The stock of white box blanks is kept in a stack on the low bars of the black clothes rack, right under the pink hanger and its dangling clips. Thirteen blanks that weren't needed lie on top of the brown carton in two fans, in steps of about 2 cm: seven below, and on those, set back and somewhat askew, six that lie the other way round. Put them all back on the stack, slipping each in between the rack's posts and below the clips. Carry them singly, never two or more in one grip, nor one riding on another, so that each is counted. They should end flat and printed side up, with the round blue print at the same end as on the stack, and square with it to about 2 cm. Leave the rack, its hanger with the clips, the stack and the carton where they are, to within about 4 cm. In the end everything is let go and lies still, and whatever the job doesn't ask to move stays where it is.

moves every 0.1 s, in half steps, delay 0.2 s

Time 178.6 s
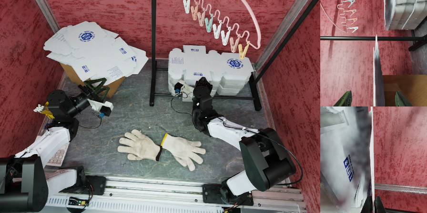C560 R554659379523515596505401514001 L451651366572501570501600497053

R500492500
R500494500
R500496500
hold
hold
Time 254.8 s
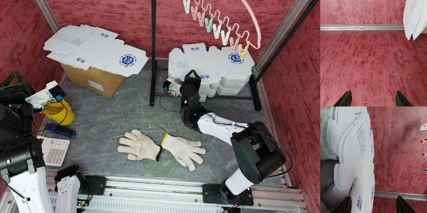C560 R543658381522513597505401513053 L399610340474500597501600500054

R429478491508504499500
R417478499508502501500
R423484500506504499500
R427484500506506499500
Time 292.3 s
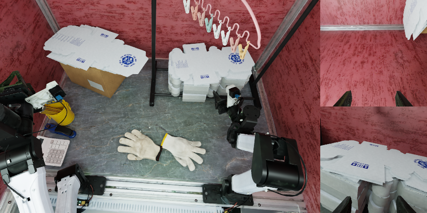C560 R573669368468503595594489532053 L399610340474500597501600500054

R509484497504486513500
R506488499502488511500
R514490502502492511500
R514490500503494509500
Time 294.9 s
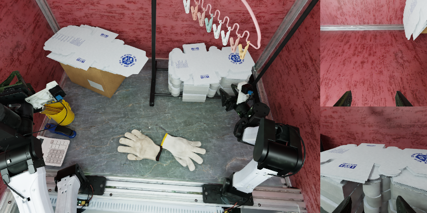C560 R579669372461499592592501539035 L399610340474500597501600500054

R502500500500500500485
hold
hold
hold
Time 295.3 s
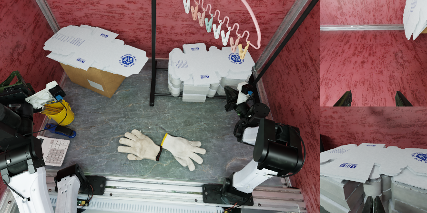C560 R579669372461499592592502539000 L399610340474500597501600500054

hold
R500500512500502500500
R500500522498504500500
R494500538
R492502549
R486510552
R488522549493504503500
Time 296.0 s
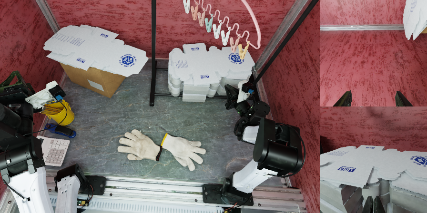C560 R578666375461497592592500539000 L399610340474500597501600500054

R492526539491504503500
R495524532494504501500
R494520523494504501500
R491520519494504501500
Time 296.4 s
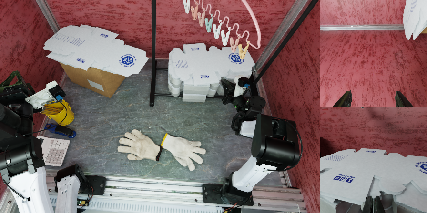C560 R576666380461497592592501539000 L399610340474500597501600500054

R490520515494504501500
R490520513494504501500
R488520510494504501500
R487520508494504501500
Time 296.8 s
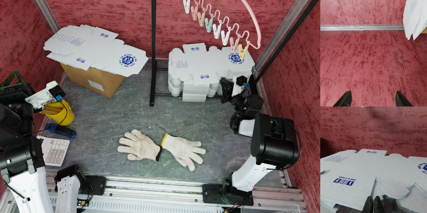C560 R574666381461497592592501539000 L399610340474500597501600500054

R483520505494504501500
R483520503494504501500
R484522499494504501500
R482520497494504501500
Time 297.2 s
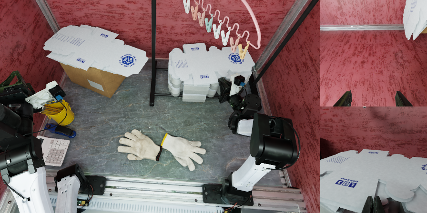C560 R572666381461497592592501539000 L399610340474500597501600500054

R482516497494504499500
R480512497
R480508497
R480508497
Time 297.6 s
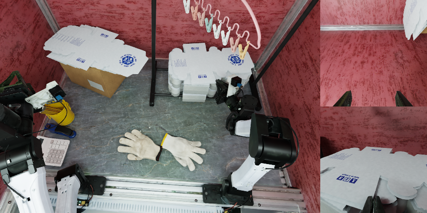C560 R569668381461498592592502539000 L399610340474500597501600500054

R486508498
R486508498498502500500
R486508496
R486508496
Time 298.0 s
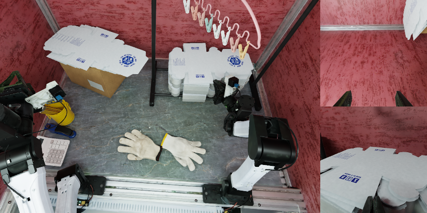C560 R567668380461498592592502539000 L399610340474500597501600500054

R485506495
R484502497
R486500498
R490500498
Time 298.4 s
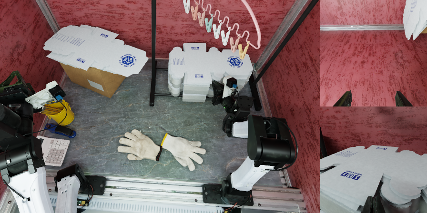C560 R565669380461499592592503539000 L399610340474500597501600500054

R496500499
hold
hold
hold
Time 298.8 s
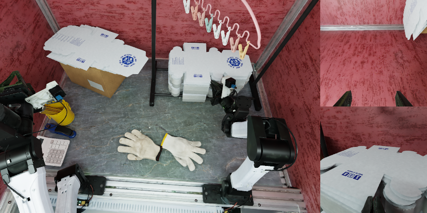C560 R564669380461499592592503539000 L399610340474500597501600500054

hold
hold
hold
hold
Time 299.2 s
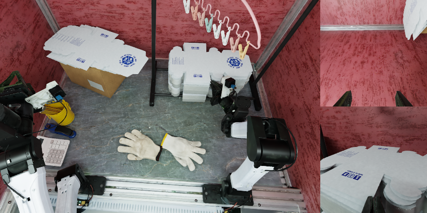C560 R564669380462499592592503538000 L399610340474500597501600500054

hold
R503502494
R506500491498498500500
R512498476
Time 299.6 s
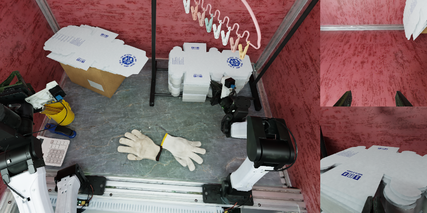C560 R564669379462499592592502538000 L399610340474500597501600500054

R514496464
R511496455
R507496459
R499496467
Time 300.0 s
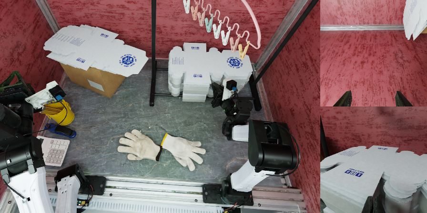C560 R565667375463499593593502537000 L399610340474500597501600500054

R500500474
R499506480
R499506482494498501500
R498504486
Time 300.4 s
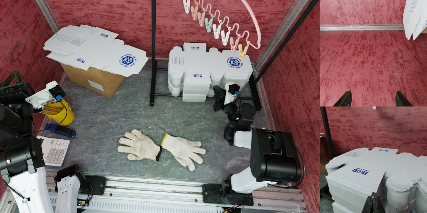C560 R565665370462497593593501538000 L399610340474500597501600500054

R496502485
R496506487
R497510491494498501500
R499514496494498501500
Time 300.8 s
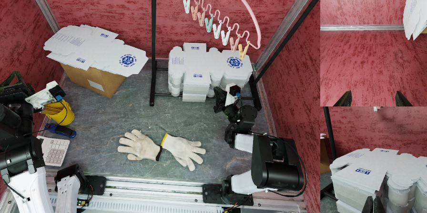C560 R564663367462497593593501538000 L399610340474500597501600500054

R500514500
R500514500
R500512500
R500512500
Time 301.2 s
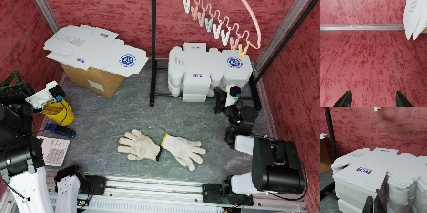C560 R564664367462498593593502538000 L399610340474500597501600500054

R500510500
R498508500
R498506500
R498504500
hold
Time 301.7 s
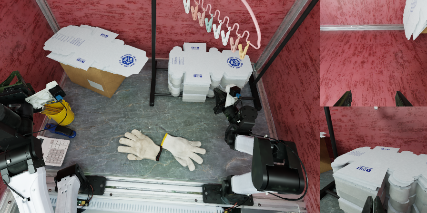C560 R564664366462499592592502538000 L399610340474500597501600500054

hold
hold
R500504502501506492540
R502504502505510485540
R490500498509516469540
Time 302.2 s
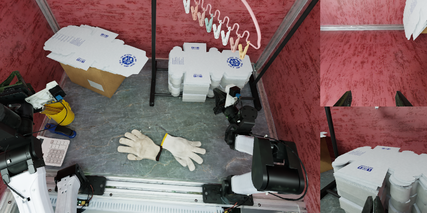C560 R564665366461499592592502539013 L399610340474500597501600500054

R480492497513520458515
R466480495518522450508
R464474494521526447500
R462480498519528444500
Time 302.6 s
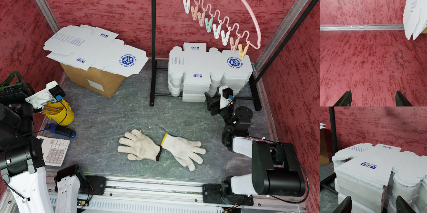C560 R559665365464501593592485536052 L399610340474500597501600500054

R462484500517530444500
R461484504515532446500
R458478507517534446500
R454468511519534446500
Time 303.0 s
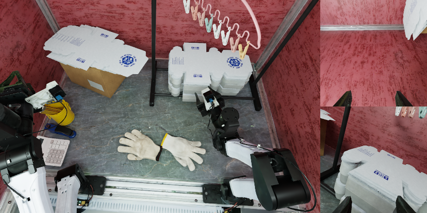C560 R547664364469502595586459529052 L399610340474500597501600500054

R449462516520534449500
R447472518516534450500
R445482517512536451500
R443482513510534451500
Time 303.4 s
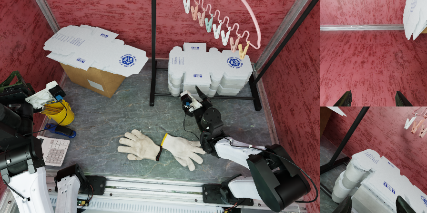C560 R534661364477501597574435518052 L399610340474500597501600500054

R443480513510534453500
R442480511507534455500
R440484509505534454500
R438486506503534456500
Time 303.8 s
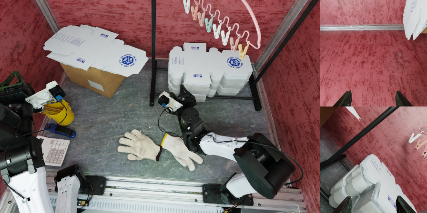C560 R521659364486501599558419509052 L399610340474500597501600500054

R437488504503532456500
R437490504501532456500
R435490502499532455500
R433490499499532455500
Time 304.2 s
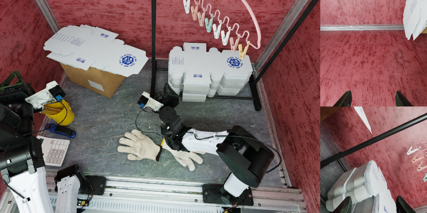C560 R506658364496501600539408503052 L399610340474500597501600500054

R433492499497530455500
R433494499497530457500
R433496501494528459500
R439496504496524465500
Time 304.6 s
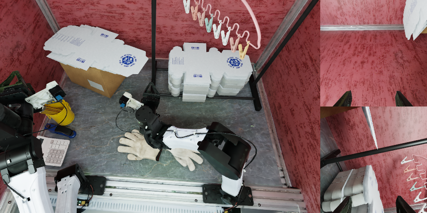C560 R492656364506501600519402500052 L399610340474500597501600500054

R444496507497520471500
R463498516497516479500
R474500526498510486500
R491500541499508492500
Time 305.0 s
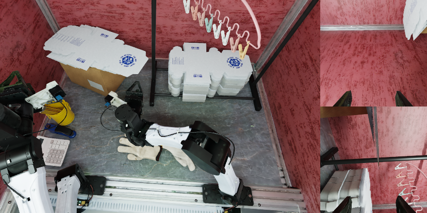C560 R481654366513500599506400500052 L399610340474500597501600500054

R501498555501506496500
R507500548
R510498548
R504496541
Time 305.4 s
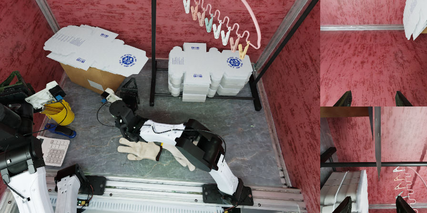C560 R481654371516500599502400500052 L399610340474500597501600500054

R498496538
R499494534
R501498531500502502500
R501498529
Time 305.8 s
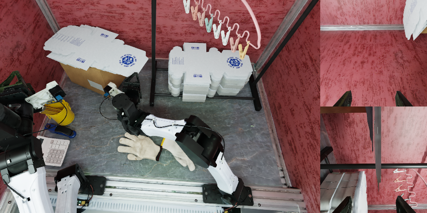C560 R482653376517500599502400500052 L399610340474500597501600500054

R498498522
R499492516
R498482512
R496484510
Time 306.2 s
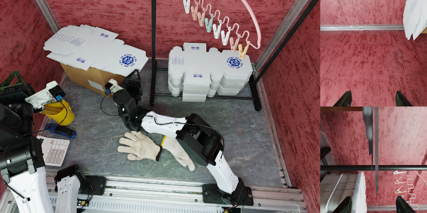C560 R482652379517500598501400500052 L399610340474500597501600500054

R498486510
R499488508
R501490508
R501490508503502507500
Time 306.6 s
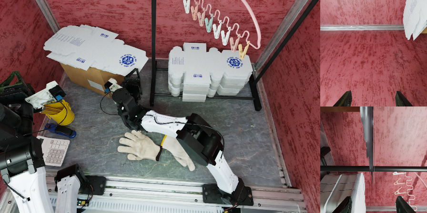C560 R482652379517501599500400501052 L399610340474500597501600500054

R501488508503502507500
R501492508503502505500
R499498504
R500506502
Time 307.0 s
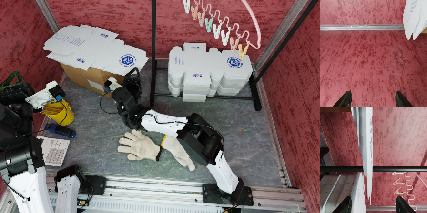C560 R482650380517500598502400500052 L399610340474500597501600500054

R498506500
hold
hold
R500496500
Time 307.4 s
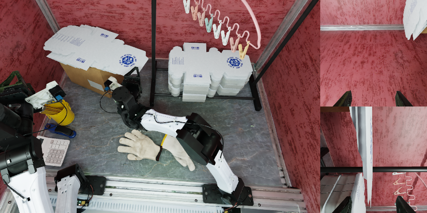C560 R482651380518501598502400500052 L399610340474500597501600500054

hold
hold
hold
hold
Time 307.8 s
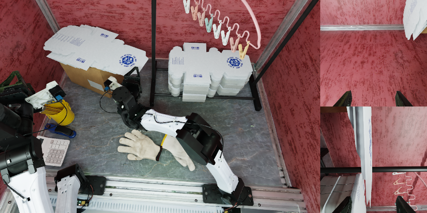C560 R482651380518500598503400499052 L399610340474500597501600500054

hold
R500500500500500500460
R500500500500500500460
R500500500500500500465
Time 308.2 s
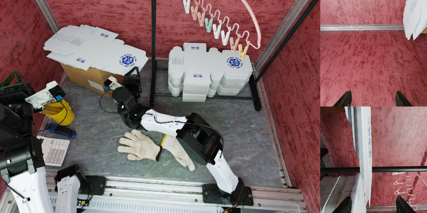C560 R482650380518500598503400499035 L399610340474500597501600500054

R500500500500500500486
hold
hold
hold
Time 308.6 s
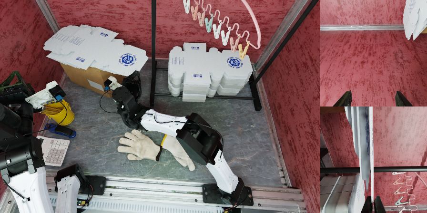C560 R482650380518500598503400499001 L399610340474500597501600500054

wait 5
R500494500
R500488498498500498499
R501464494
R500442490500500500499
R500422478501498504499
R499408465505498507499
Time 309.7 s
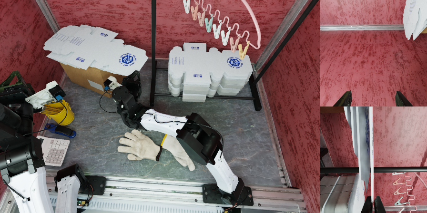C560 R481649381518500598502400500001 L399610340474500597501600500054

R505408446507494509499
R501406431508488513499
R513426417506482511499
R524450413505476509499
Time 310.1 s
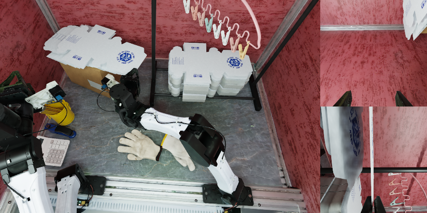C560 R480642376515500599504400499001 L399610340474500597501600500054

R541474420503472507499
R548482429505468507499
R558482438505468509499
R563480445505470509499
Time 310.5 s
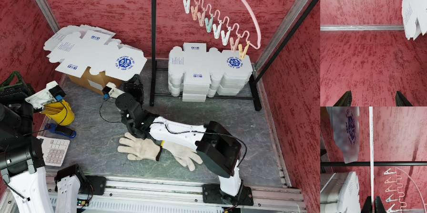C560 R486641365504501600502400501001 L399610340474500597501600500054

R568476456505472509499
R572478465505474509499
R579482474505478509499
R579486476503480507499
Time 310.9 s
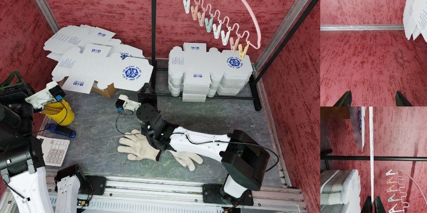C560 R496642358490502599502400502001 L399610340474500597501600500054

R576488478503480505499
R575490478503480505499
R576494480502480502499
R574496479502480502499
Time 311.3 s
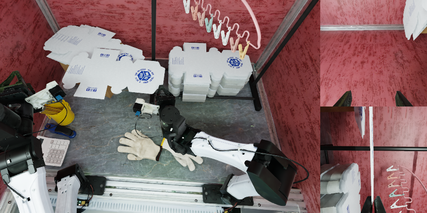C560 R511642356484502599502400502001 L399610340474500597501600500054

R572500479500480500499
R570506479498480498499
R568510479498480498499
R568514479497480495499
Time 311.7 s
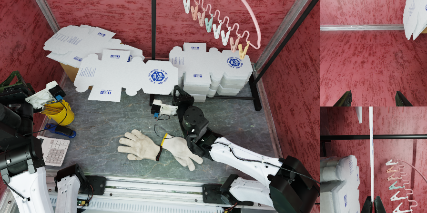C560 R525641355478501598504400502001 L399610340474500597501600500054

R566516478497478495499
R562516478497478495499
R560516479499478496499
R558518481499478496499
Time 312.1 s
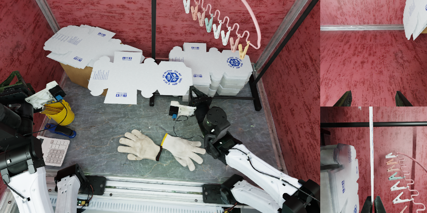C560 R540641354475500597504400501001 L399610340474500597501600500054

R557516483499480496499
R557514483499480496499
R555512485501480496499
R556512489501482496499
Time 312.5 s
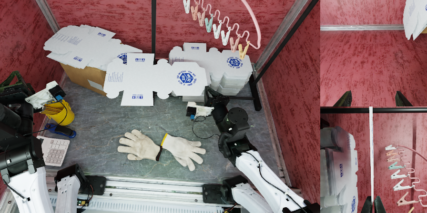C560 R554642355473500596504400501001 L399610340474500597501600500054

R556514493501484496499
R555508499503484496499
R556508505503486496499
R558504507503488496499
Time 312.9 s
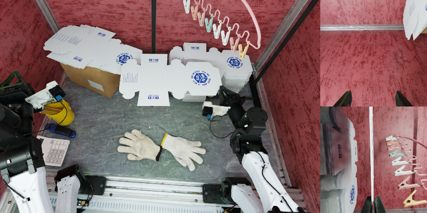C560 R568643356472501596503400502001 L399610340474500597501600500054

R557494513505490495499
R558482517509490493499
R557480523509492493499
R558484528507494493499
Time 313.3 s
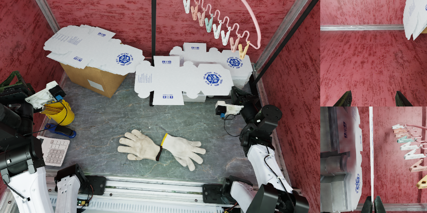C560 R582647360473503596504400505001 L399610340474500597501600500054

R558486532505496495499
R559488536505498495499
R561492538503500494499
R558498542
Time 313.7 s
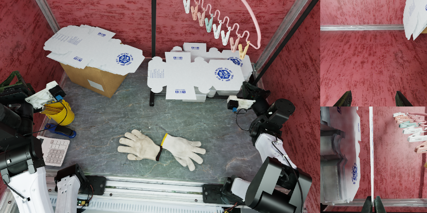C560 R594647366474503597503400504001 L399610340474500597501600500054

R557498546501500496499
R555502551499502496499
R552504555
R545508558496502497499
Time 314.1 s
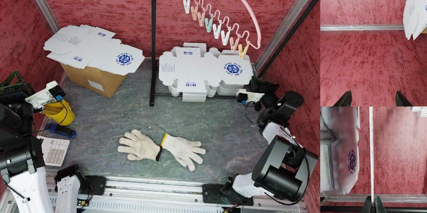C560 R605648375476504597502400505001 L399610340474500597501600500054

R543514562494504499499
R526510541494502499499
R518512537492502499499
R512516536490502498499
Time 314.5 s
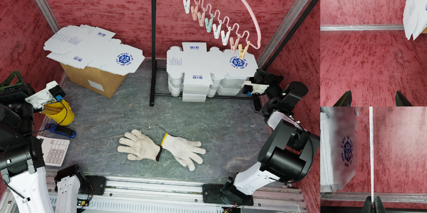C560 R612649385476505597501400505001 L399610340474500597501600500054

R511518542490502500499
R510524540488504500499
R501526533488502502499
R498522526488502500499
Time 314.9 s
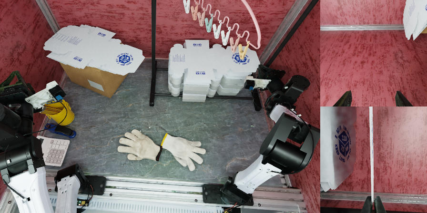C560 R616650390477507597499400507001 L399610340474500597501600500054

R499520520490502500499
R498516514490502500499
R498518514490502500499
R495518515490500500499
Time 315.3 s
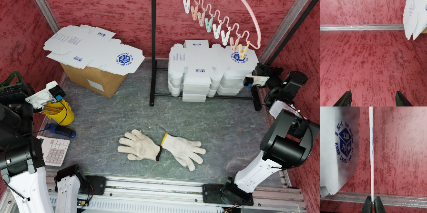C560 R616652394478510597499400510001 L399610340474500597501600500054

R495520517490500500499
R494520513490500500499
R495518507490502500499
R495514503492502501499
